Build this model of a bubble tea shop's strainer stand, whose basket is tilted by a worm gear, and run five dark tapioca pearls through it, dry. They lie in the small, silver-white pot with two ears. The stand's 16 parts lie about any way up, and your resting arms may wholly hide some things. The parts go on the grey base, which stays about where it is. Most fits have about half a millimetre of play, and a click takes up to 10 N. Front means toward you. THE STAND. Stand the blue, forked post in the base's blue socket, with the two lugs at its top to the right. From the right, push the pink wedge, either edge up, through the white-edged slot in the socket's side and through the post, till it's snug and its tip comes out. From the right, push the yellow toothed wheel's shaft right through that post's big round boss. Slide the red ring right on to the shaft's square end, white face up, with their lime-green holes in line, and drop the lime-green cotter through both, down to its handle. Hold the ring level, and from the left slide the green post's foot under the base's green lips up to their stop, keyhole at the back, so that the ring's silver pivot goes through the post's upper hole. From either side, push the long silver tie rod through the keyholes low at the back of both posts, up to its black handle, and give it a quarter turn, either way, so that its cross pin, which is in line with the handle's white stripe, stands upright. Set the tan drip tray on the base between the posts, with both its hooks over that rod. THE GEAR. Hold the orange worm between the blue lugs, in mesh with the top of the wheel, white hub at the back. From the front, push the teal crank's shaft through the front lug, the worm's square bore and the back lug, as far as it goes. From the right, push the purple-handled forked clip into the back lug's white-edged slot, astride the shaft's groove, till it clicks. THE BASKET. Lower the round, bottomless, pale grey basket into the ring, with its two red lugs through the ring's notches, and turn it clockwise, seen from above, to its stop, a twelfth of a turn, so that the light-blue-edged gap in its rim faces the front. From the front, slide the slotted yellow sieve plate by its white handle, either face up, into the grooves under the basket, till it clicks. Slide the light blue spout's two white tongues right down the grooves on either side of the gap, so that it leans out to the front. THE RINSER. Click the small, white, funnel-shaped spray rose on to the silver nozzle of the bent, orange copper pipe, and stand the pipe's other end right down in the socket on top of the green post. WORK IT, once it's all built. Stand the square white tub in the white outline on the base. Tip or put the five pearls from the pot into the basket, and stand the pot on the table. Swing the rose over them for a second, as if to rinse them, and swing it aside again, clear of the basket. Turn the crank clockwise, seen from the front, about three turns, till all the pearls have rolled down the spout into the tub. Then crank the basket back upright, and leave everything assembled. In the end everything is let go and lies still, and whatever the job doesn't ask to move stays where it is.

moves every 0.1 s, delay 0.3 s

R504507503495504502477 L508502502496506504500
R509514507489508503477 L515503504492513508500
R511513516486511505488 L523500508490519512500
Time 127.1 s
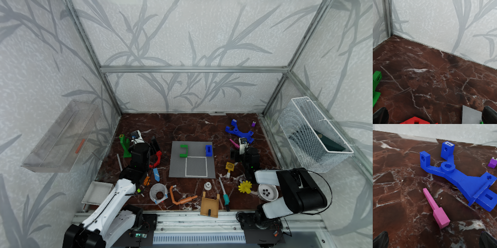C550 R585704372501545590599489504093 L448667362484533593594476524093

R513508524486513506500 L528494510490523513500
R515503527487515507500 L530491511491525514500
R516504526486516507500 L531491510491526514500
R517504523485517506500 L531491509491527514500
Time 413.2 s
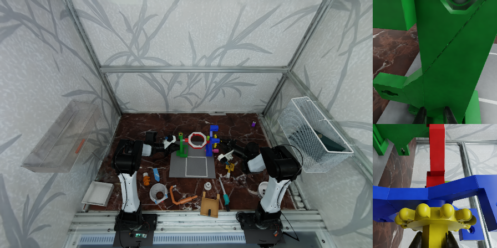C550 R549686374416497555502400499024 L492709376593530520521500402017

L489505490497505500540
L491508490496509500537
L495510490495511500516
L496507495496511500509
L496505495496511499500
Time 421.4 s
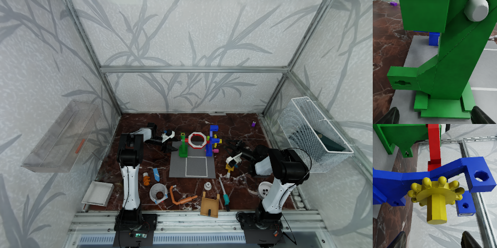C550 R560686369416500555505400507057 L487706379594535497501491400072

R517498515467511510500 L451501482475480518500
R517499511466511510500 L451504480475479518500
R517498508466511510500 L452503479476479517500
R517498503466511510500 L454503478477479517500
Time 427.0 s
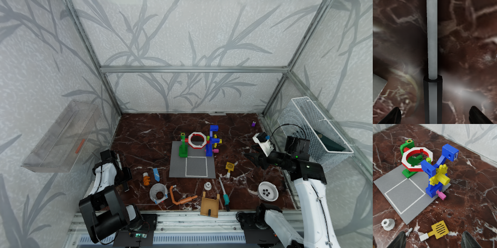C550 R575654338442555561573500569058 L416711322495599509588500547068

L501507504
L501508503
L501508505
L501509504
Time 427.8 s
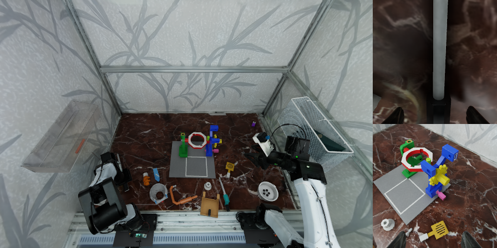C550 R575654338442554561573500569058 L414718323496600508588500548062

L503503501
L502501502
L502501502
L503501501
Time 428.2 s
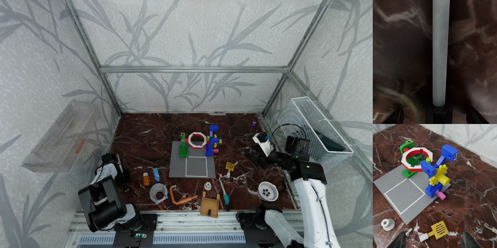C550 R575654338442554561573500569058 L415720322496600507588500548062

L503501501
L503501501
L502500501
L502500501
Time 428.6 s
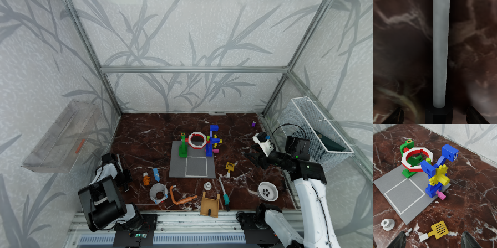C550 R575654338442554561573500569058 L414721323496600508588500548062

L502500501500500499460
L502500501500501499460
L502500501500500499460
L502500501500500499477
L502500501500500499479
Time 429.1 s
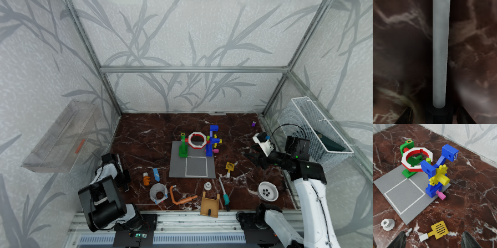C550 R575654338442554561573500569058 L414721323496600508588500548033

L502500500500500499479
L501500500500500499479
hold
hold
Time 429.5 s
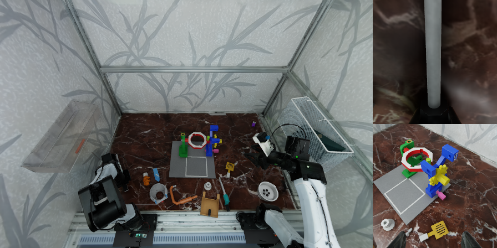C550 R575654338442554561573500569058 L414721323496600508588500548022

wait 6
R500497498498500500493 L505488495498501497490
R499493497496500501492 L510476489495502495490
R499489497496501501495 L511463493498505496490
R499490496495501501500 L511455498502508499490
R498494496494502502500 L513452504507514501490
R497497496492502503500 L516453508510518502490
R497501496492502502500 L514464505508516502490
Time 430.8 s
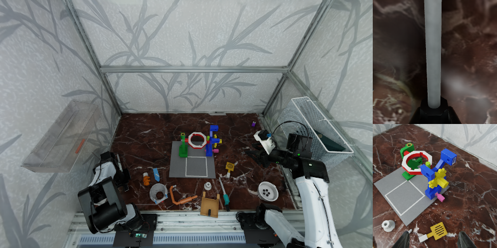C550 R575650339443554561573499569050 L417715322501600506588496547022

R494501497490502503500 L516464505510518503490
R492500497488502504500 L518462506512520504490
R494501498489502504500 L513468506511517504490
R492501498487502504500 L514466508513518505490
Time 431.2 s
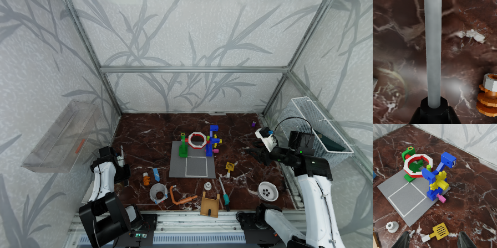C550 R575647339442555560573503568050 L422703325503599515594492534022

R490501498485502505500 L516466508514519505490
R485499498484501505500 L519463512517523506490
R485500498484502506500 L519461517519524506490
R484503497482502505500 L520464521519525506490
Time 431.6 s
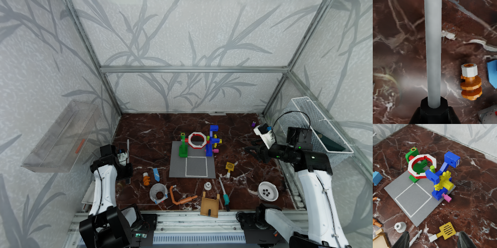C550 R573645339440558556573511567050 L427695326505597524598491517022

R485502496482502505500 L521467522518526506490
R484501497482502504500 L523470524518527505490
R484503497482502504500 L523469526520527505490
R483504496481502503500 L525469527521527505490
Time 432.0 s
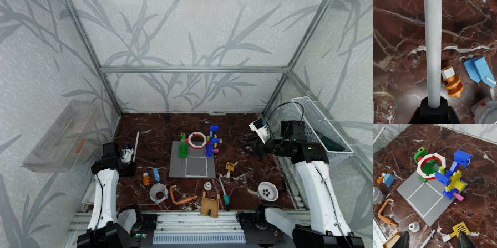C550 R567644341436561547571524566050 L435687330510593535599492493022

R483504495481503502500 L526470527521527505490
R483504495481503502500 L527470527521527504490
R483504494481503501500 L527470528521527504490
R483505494481503500500 L528472528520527504490
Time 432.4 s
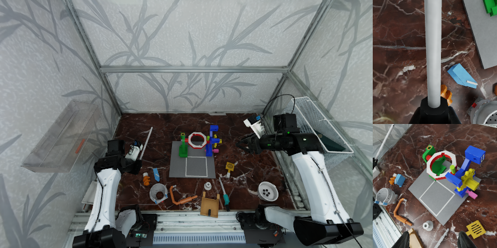C550 R562642342433564538570536562050 L443682334519589541594495467022

R482505494481503500500 L530473528521527503490
R482506493481503499500 L531473527521526503490
R483507493481503499500 L532473527522526502490
R482507492481503498500 L534473526522526502490
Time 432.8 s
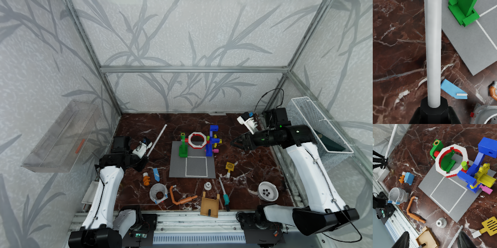C550 R555641342432568528569546556050 L452678340530584545582500443022

R482508491481504497500 L535473525522526501490
R481508490481503496500 L536473524522526501490
R481508490481504496500 L537473523523526500490
R481509490481504495500 L538473521523526499490
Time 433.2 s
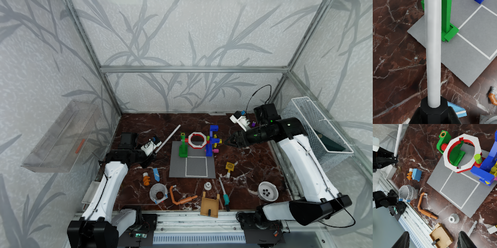C550 R548641341432571518569554548050 L462676344541580544565508425022

R481510489481504494500 L539473519524527499490
R481510488482503494500 L540473517524526498490
R481510487483503493500 L542473515524526498490
R484511488485502493500 L542473512524526497490
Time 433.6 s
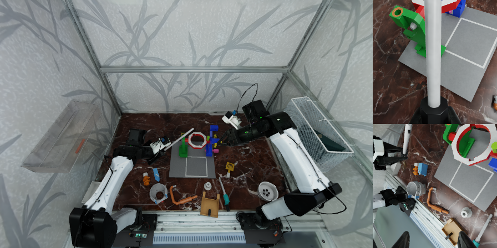C550 R541642339433574508570559539050 L473675348553575541545517412022

R486511490487502493500 L543472511524526496490
R491513492488501494500 L542473509524525495490
R493514494490501494500 L543473507524525495490
R494516498491500495500 L543474504524525494490
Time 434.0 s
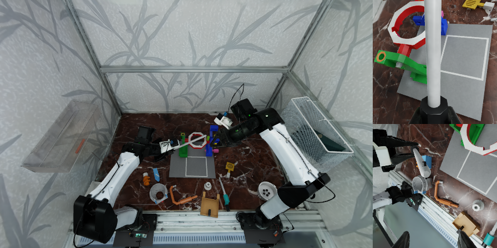C550 R534642337436576499572561532050 L484674350562570536524526407022

R494516500493500496500 L542474503523524494490
R497513500495500496500 L530476504519517494490
R497513500496500496500 L527476503518515494490
R496514500496500497500 L524476502517514494490
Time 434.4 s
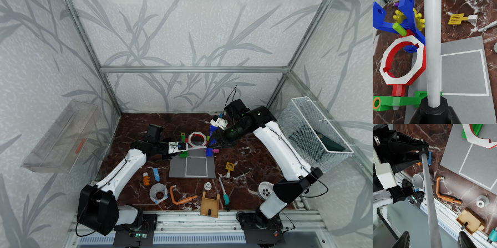C550 R531645337438578493574561526050 L498673349573563527500539408022

R495516500496500496500 L525477502517513494490
R496517501495500496500 L523478502516513494490
R497516499495500496500 L516479503513509494490
R498516497495500496500 L513480504512507495490
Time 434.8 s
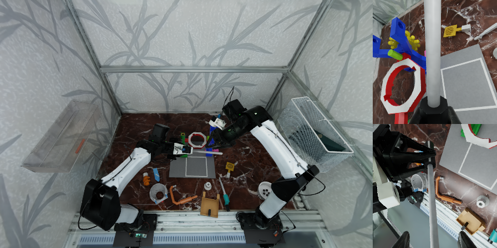C550 R530647338439579492575561525050 L506672348578559521487548413022

R499515495496500496500 L513481503510506496490
R499514494496499496500 L514482501510506496490
R499513494496499496500 L514483501509506496490
R500512494497499497500 L513484501509506496490
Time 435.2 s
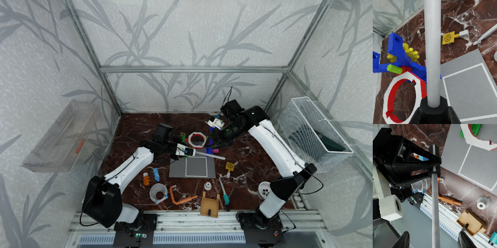C550 R529648339439579491575561524050 L509671348580557518482552417022

R500513493496499497500 L512485502509506496490
R500512493496500497500 L510484503509504496490
R500508494497500497500 L508482504508503496490
R500506494498500497500 L506481505508502496490
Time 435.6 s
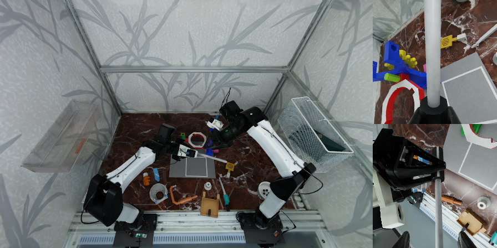C550 R528650338440579490576561524050 L512672346581556515478554419022

R501506494498499497500 L505481505508502496490
R502506494498499497500 L505482505508502496490
R502506495498500497500 L505482505508502496490
R503505496 L505484504507502496490
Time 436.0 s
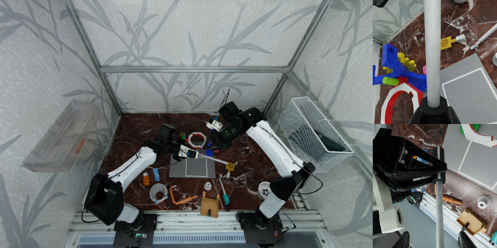C550 R528651338440579489576561523050 L513672346581556514477554419022

R502503496 L503488502505501497490
R502500498 L502492500503501498490
R501499498 L500495499
R501499498 L500496499
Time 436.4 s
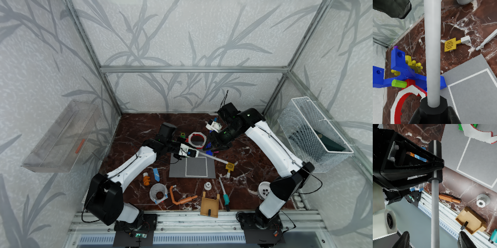C550 R528653337442580488577559523050 L514669347583554516477559422022

L499497499
L499497499
L499498499
hold
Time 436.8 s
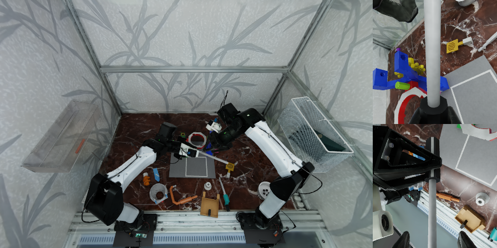C550 R528653337442581487578559522050 L515668348584552516477560423022

hold
hold
hold
hold
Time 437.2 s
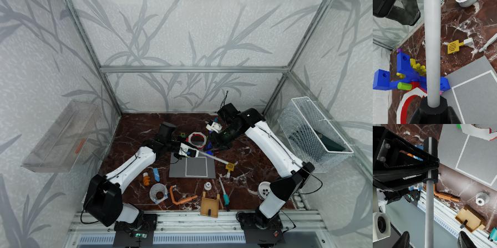C550 R528653337442581487578559522050 L514667347584552516477561424022

hold
R494499503502501500500
R488498506504502500500
R485503506504501501500
R485506506504501502500
R488510506503501502500
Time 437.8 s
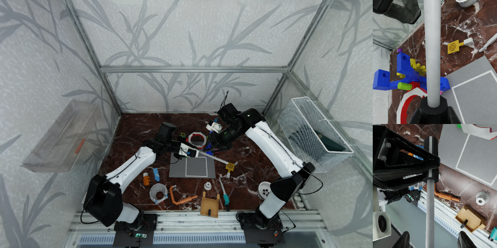C550 R528653336443581488578559522050 L514667347584552516477561424022

R489510506503501501500
R490506506503501502500
R492504505503501502500
R494504503502500501500
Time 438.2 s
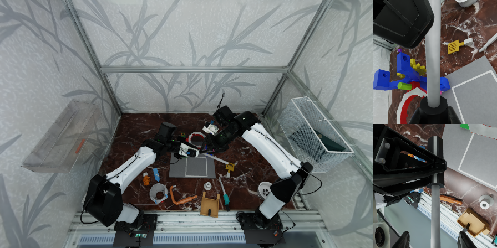C550 R524656336443581488578558523050 L514667347584552516477561424022

R494504502
R494505501501499501500
R496505502
R497502503
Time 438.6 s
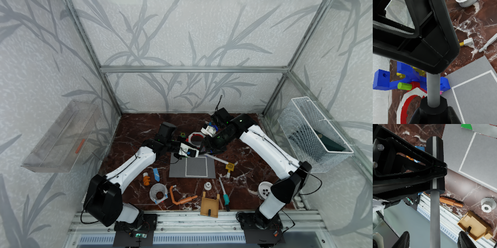C550 R522658335443581488578558523050 L514667347584552516477561424022

R497499504
R497498504
R498498503
R498498503
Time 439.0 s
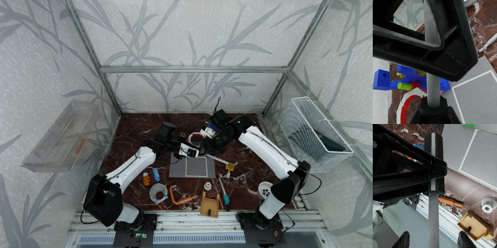C550 R522660335443581487578558523050 L514667347584552516477561424022

R498498503
R498499502
hold
hold
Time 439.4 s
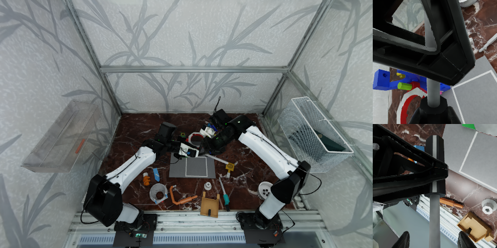C550 R521660335443581488578558524050 L514667347584552516477561424022

hold
hold
hold
R500500499500500500460
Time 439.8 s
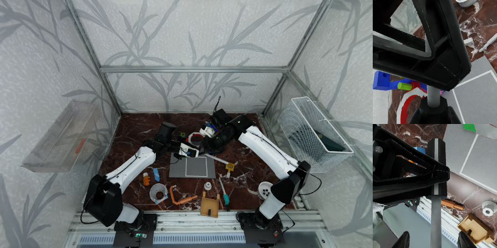C550 R521660336442581489577559524050 L514667347584552516477561424022

R500500499500500500460
R500500500500500500470
R500499499500500500489
R499498499500500501491
R499499499500500501491
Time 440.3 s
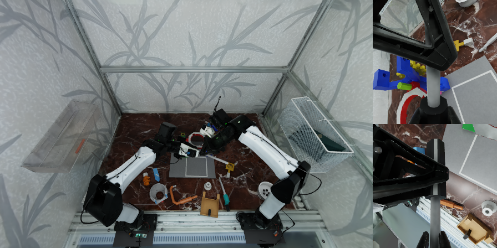C550 R521660336443581489578558524011 L514667347584552516477561424022

R499498499500500501491
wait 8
L500500501500500500535
L500499501500499500535
L499499498499501500528
R501502502 L499500495
R502504503 L491496493498502500500
